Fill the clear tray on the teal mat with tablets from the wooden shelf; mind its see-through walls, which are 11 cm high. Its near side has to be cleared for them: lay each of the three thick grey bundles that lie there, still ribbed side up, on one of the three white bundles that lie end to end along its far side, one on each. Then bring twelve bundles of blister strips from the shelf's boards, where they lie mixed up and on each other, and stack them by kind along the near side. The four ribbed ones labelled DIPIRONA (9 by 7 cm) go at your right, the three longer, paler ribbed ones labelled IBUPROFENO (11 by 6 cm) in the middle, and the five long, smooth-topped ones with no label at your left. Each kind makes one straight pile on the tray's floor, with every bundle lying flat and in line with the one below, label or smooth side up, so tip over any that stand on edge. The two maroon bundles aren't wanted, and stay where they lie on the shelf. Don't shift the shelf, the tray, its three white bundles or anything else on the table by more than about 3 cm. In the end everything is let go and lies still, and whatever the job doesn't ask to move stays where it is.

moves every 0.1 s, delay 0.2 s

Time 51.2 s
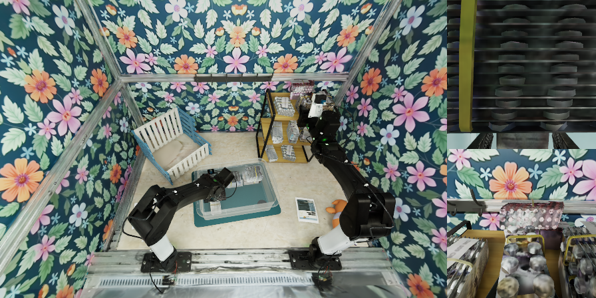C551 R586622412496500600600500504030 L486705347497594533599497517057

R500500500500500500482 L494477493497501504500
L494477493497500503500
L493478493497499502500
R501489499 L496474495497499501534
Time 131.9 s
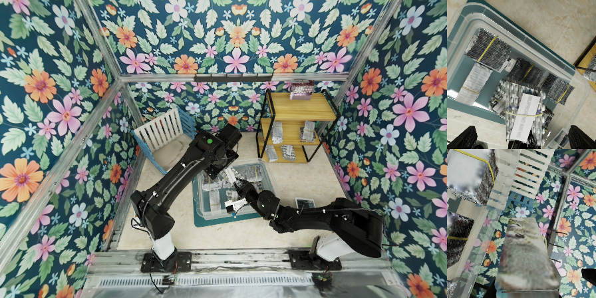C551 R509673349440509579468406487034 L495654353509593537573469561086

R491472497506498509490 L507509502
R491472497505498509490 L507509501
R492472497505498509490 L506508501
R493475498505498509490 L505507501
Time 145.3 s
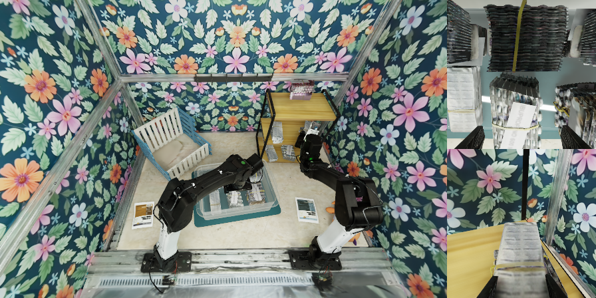C551 R604662408537515592593500463042 L510689346496598521599501516072

R489481486500499499490 L491455502503494491500
R480481475500499498490 L492462501502494491500
R472481465501499497490 L493468500501494491500
R477483470502500497490 L495473499501495492500
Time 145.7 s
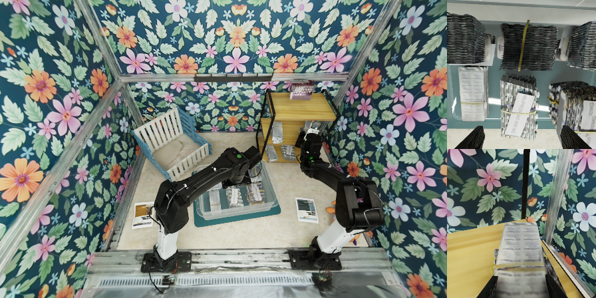C551 R602661406536518592593499464042 L508678347499597524598496520072

R480484470503501496490 L497471500502495491500
R482486468503502495490 L496470501502494490500
R477487463502501494490 L496467502503494489500
R482485471503501495490 L496470502503494490500
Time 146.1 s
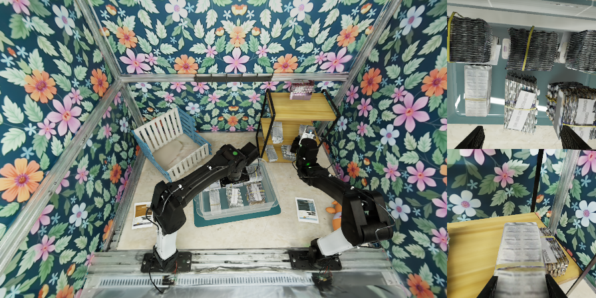C551 R593660396534519592594495467042 L507674348502597525597492523072

R483484472504500495490 L496470501503495490500
R482487470503499494490 L497470501503494490500
R475490465502497493490 L495468502503494489500
R480488472503498495490 L496470502503495490500
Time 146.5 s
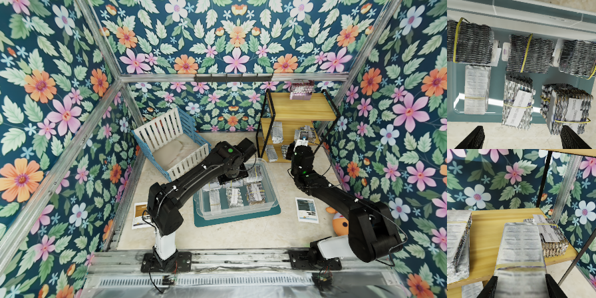C551 R585660387532518593595489470042 L505670349505596527595487527072

R481488474503497495490 L496470501504495490500
R480491473503496494490 L496470501504494489500
R473493469502494493490 L496469502504494489500
R479491475503495495490 L496471502504494489500
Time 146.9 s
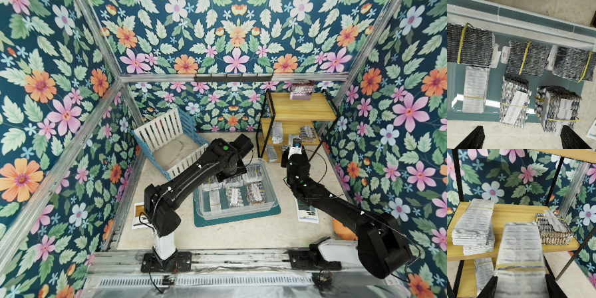C551 R575659378526517595596482477042 L504665350509595529593482531072

R479491478503494495490 L497471503504494489500
R476492478503493495490 L497471502504494489500
R468494475502489494490 L497469503505494489500
R474493481503491496490 L498471502505495490500
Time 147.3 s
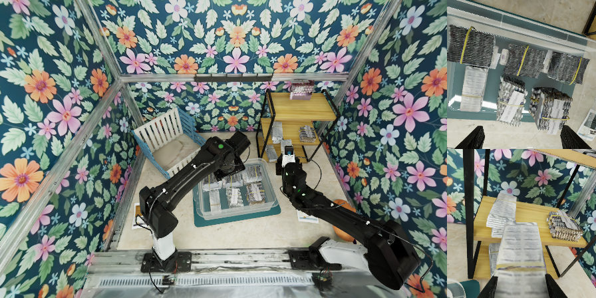C551 R566660371517516597596476488042 L503661351512594532591477535072

R476492482503492497490 L498471502505495490500
R473493482503491497490 L498472503505495489500
R465493479503489497490 L497471504505494489500
R474493483504491498490 L498472503505495489500
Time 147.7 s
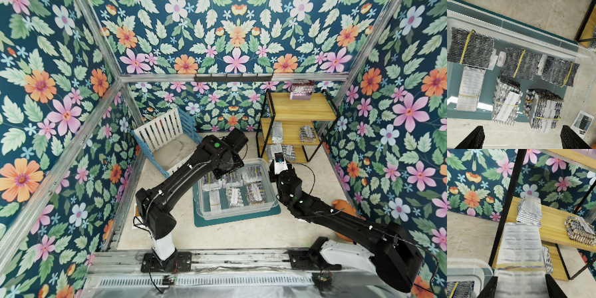C551 R555660365504516599595470501042 L502658352514593534588472538072

R474493485504491498490 L500473503506495489500
R472493484504491498490 L500474503506496489500
R463491482504488498490 L500474505506495489500
R470491486504490500490 L500477505505496490500
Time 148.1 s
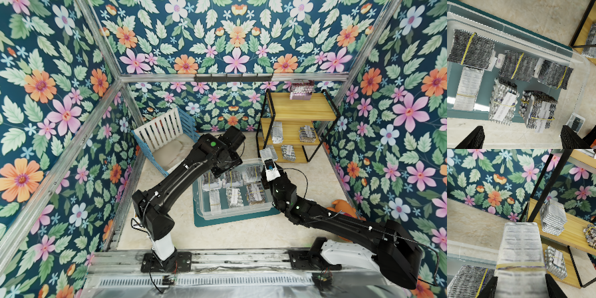C551 R544662359492517598593465514042 L501655353517591537585468541072

R470490488504490500490 L502481504505496491500
R466488487505489501490 L504482504505497491500
R458488484505487501490 L505483504506497491500
R464485487505488502490 L504484503505497492500
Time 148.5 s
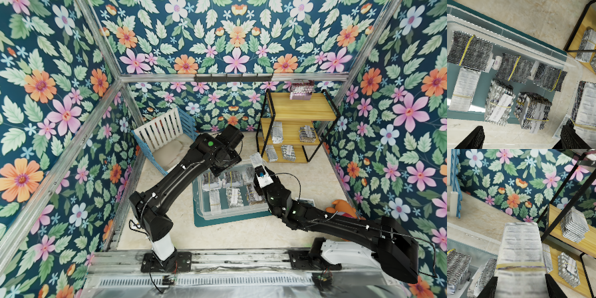C551 R534664354481518596588459525042 L501653354518590539583464543072

R468481489505490504490 L505489502504498493500
R472477492506491505490 L505492502504498493500
R472478492505492506490 L505494502504499494500
R475480493505493506490 L505492501504499494500
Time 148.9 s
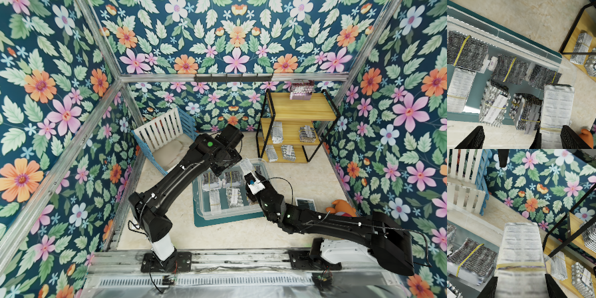C551 R525666349470520593582455535042 L501654355519589541581462545072

R479480494505494506490 L506489501505499494500
R482479495505495506490 L506488501505499494500
R484478496505495507490 L505488500504499494500
R484478497504495507490 L504488501504499495500
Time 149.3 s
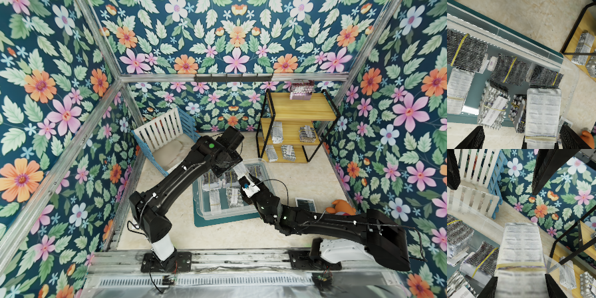C551 R519666347465520591579453540042 L502656355520589541581462545072

R484479497504496507490 L504489501504500495500
R484479496504496507490 L504490500504500495500
R486480496504496507490 L504490500504500495500
R489479498504497507490 L504488500504500495500
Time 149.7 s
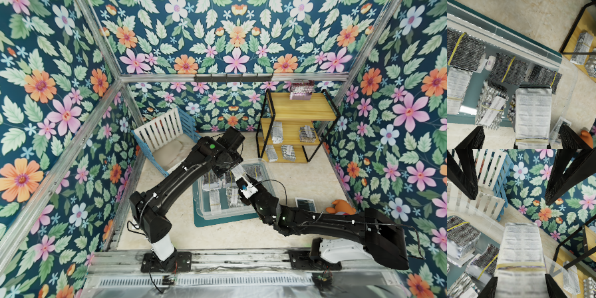C551 R516666346462520590577453543041 L503657355520589541580461545072

R491479500504498507490 L503485500504499495500
R492479500504499507490 L502485500504499495500
R493479500504499508490 L502485500504499495500
R493479500503499508490 L502485500504500495500
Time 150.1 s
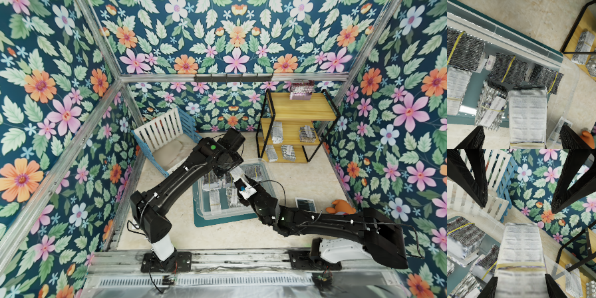C551 R516666345460520590576452544041 L503657355520589541581461545072

R494481500503500507490 L502486500504500496500
R496487500502500505490 L502490501503500497500
R499494500 L502496501
L501498502
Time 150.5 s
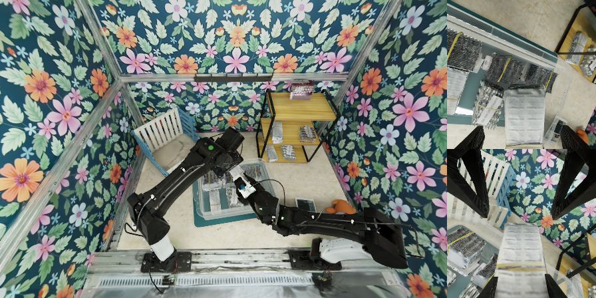C551 R513661345458515590578456544041 L503654354523587543579457544072

R502502501
R502502501
R502502501
R502502500
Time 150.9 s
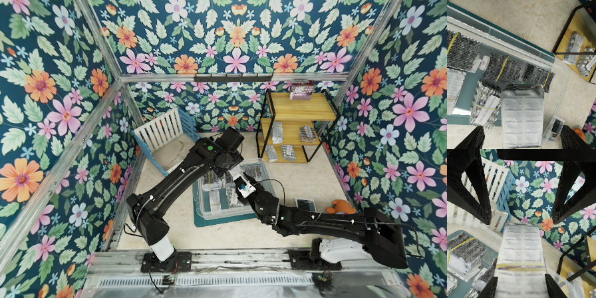C551 R513661345458514590579456543041 L504653355524587544579456544072

R502502500
R502502500
R502502500
R501502500
R501502500
R501502500
R501502500 L507515502
R501502500 L514528504
R501502500 L515530504
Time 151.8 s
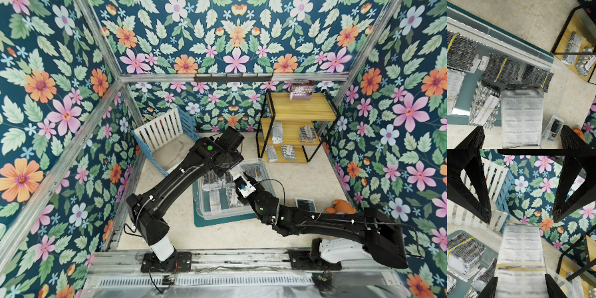C551 R513660345459514590579456543041 L504653355524586545578456543072

R501502500 L514529503
R501502500 L513525505
R500502500 L510523504
L507519502
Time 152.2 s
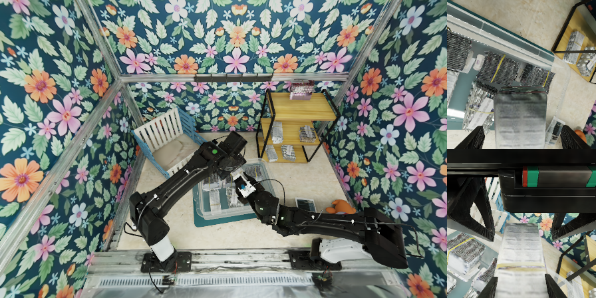C551 R513661345459514590579456543041 L508659356525586545578455543072

L504515502498500501460
L502514500498500502460
L502514500498500502478
R498501498 L503512500498500501490
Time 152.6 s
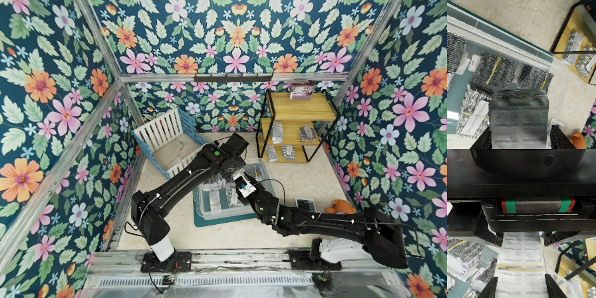C551 R514661346460514591580456542041 L509661356524586546578455543041

R498500499 L503510500498500501490
R497498499 L502508500498500501490
R497496499501498501527 L501506500
R496495498502498501527 L500504499
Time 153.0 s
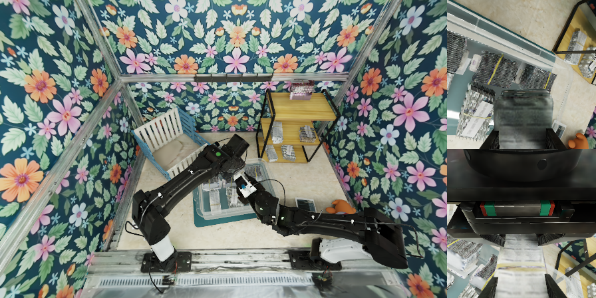C551 R515662346461516591579456542041 L509663356524586545578455543041

R497495499502498501518 L500502499
R499497499 L499495499
L499491499
L499492499
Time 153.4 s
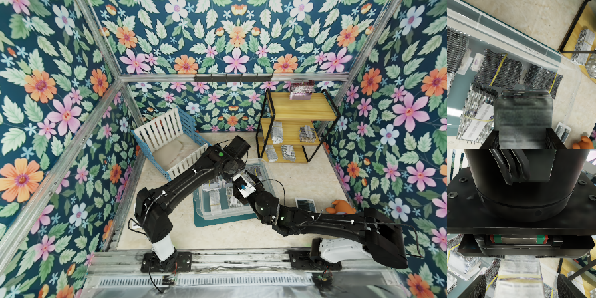C551 R513661345458514590579457544066 L509666357522587543579458545041

R509502487 L496491504
R516502474 L492490510
R517502476 L492490510
R529507491497506500500 L492490515501501500490
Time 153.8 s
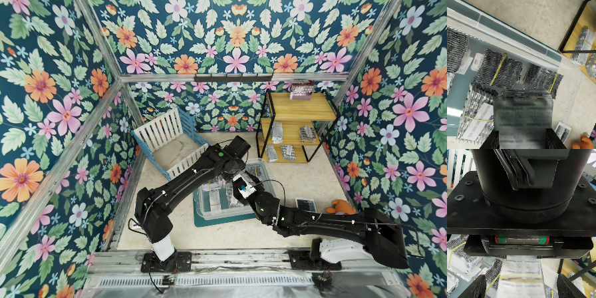C551 R514660341456513589578457545066 L509666357523588543579458545041

R540514506495510500500 L494492517500502503490
R549522510493511501500 L495495520499503505490
R539519509494509501500 L495502515497503505490
R534515516494510503500 L489511503495504508490
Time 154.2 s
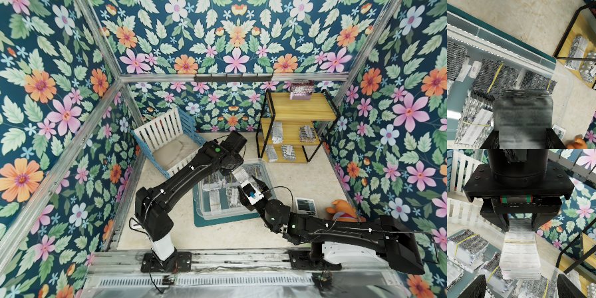C551 R523660339459512590581460542066 L508662363523586545578456545041

R531514523493510504500 L485514492494506509490
R536515529492512505500 L483514488494508510490
R529513522493509504500 L485513490495507509490
R524512522493508506509 L482518482495508510490
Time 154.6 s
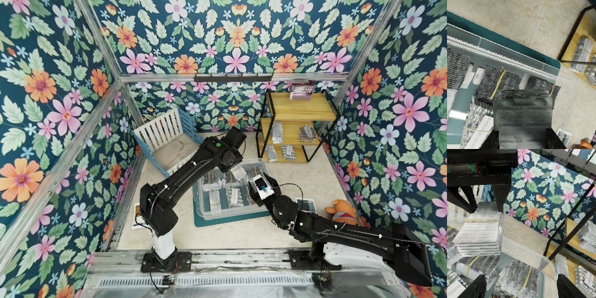C551 R534661346470513594588465533066 L506664363520589541582462543041

R523511526493508507509 L481521475495509510490
R527509533492510508505 L478523468495510511490
R520507527493508507500 L483511476498509508490
R516502528495508509500 L485511478500510508490
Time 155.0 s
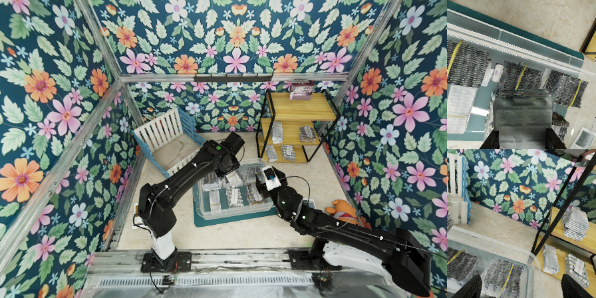C551 R543663355479516597593472524074 L500673357512594533588474540041

R516500531495509510500 L483516478500510509490
R521501537495511511500 L479525475499511511490
R518499530497509510500 L483518482500509509490
R517498529498509511500 L484518489501509508490
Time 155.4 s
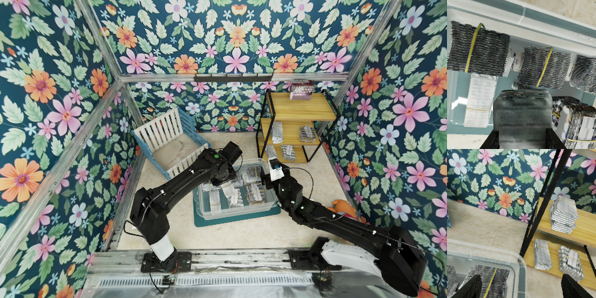C551 R550663365489519597597480515074 L496679348508596528593483532041

R518498532498510511500 L483520494502509508490
R521496539498512512500 L480526493501509510490
R518495532499510511500 L483520495501508508490
R517496530500509510500 L485519501502506507490
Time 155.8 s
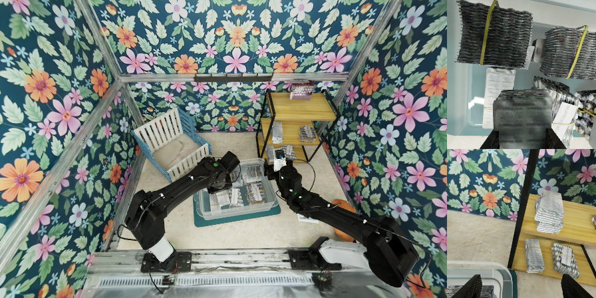C551 R556664374498522598599487505074 L491688344502597525596491525041

R516497529500507509500 L486518504503506506490
R516498531500507508500 L486519505503505506490
R516497529500507508500 L486517505503504505490
R512497523500505507500 L488513506503503504490
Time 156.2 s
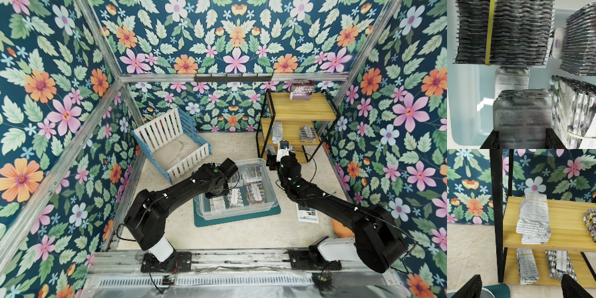C551 R561663384505522597600494496074 L488696342499597524598497519041

R508498515500504505500 L490507505502502504490
R505500513500502504500 L492507504502502503490
R503501513499502503500 L493509503502501503490
R504501515 L492512502501501503490
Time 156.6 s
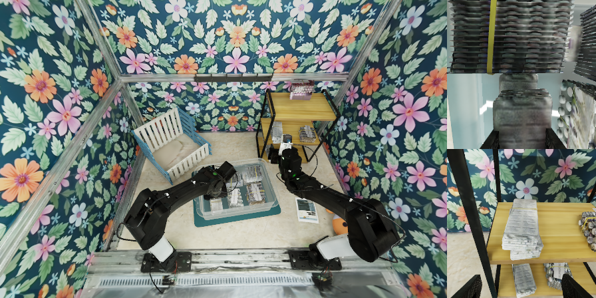C551 R564662389507522597600498493074 L487699343498597526599497517041

R504500514 L492511502501500503490
R504501513 L493511503500500503490
R504502513 L493511502500500503490
R504502513 L493513502500500504490
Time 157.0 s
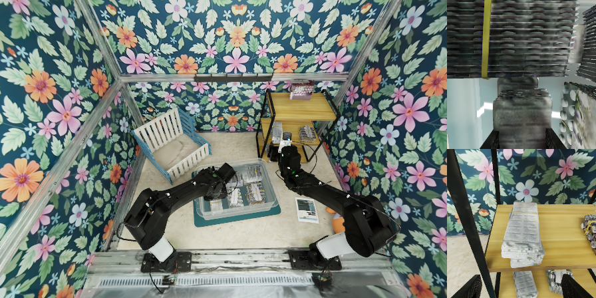C551 R564662392508522597600499493074 L487701343499596527599497516041

R504502510 L492512501499500504490
R504503507 L492510501499500504490
R504503505 L492507500499500504490
R504502505 L492507500499500504490
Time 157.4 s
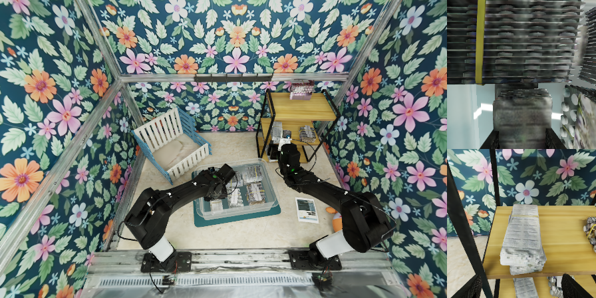C551 R564662394507522597600499493074 L487703344499596527599496517041

R504502505 L491507499499500504490
R504502505 L491507499499500504490
R503503504 L492506499499500504490
R502502502 L495503500499501503490
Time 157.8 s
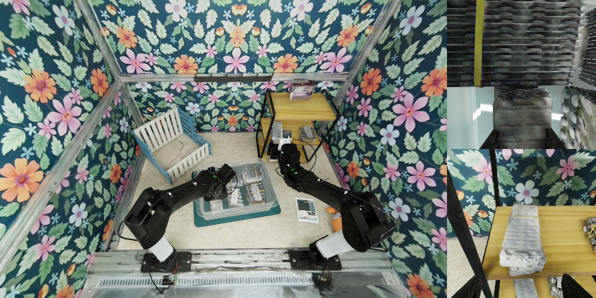C551 R564662395508522597600499492074 L486704344498596527599497517041

L497501500
hold
hold
R500502499
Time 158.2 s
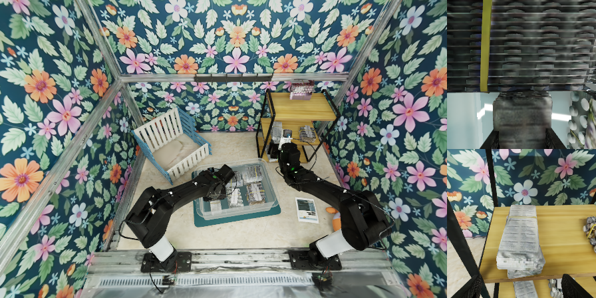C551 R565662395508522597600501491074 L485705344496596527599499516041

R500502499
R500502499
hold
hold
hold
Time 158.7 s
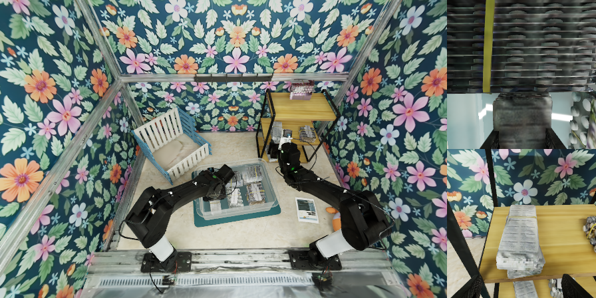C551 R565662395508523597600500491074 L485705344496596527599500516041

hold
R500501505502501500500 L501503500
R501501510 L501507500
R501501518 L501509500
R502497523503501500500 L501511499
R501492518505500500500 L501510499
R501491517505499500486 L501510499
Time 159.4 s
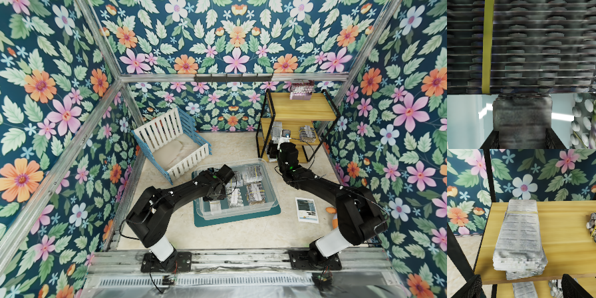C551 R565665399510525596599500490074 L485705344496596527599500516041

R501492516504499500486 L501510499
R501491518504499500492 L501510499
R501492516503499499500 L501510499
R500493513503499499500 L501510499
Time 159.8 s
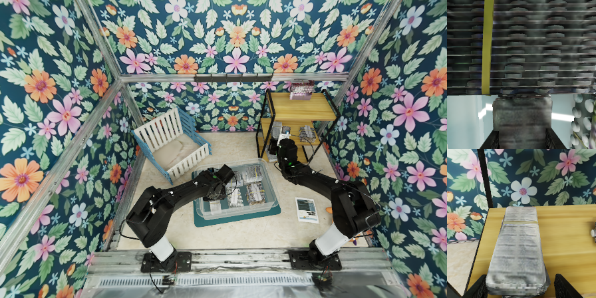C551 R566665404510523597599501489061 L485705344496596527599500516041

R500494512 L500510499
R500495511 L500510499
R500496509 L501510499
R501497506 L501510499
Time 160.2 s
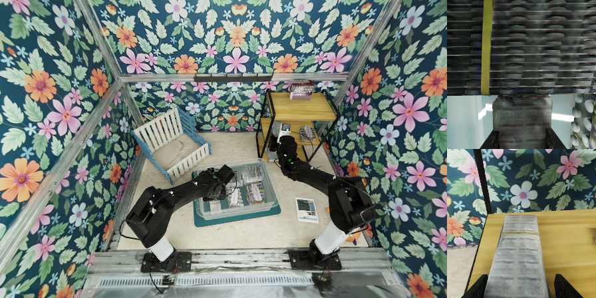C551 R567664408510523597599501490061 L485705344496596527599500516041

R502498503 L500510499
R501498503 L500510499500499500518
R501498502 L500510499500499500518
R500498502 L501508499500500500512
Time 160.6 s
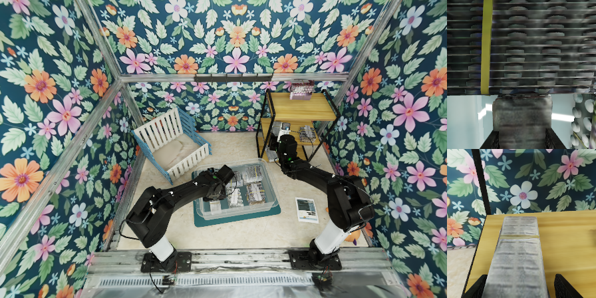C551 R567664409510523597599501490061 L485706344496596527599500516045

R500499502 L502500501
R500499502 L504494503502500498500
R500499502 L503494502
L503494501
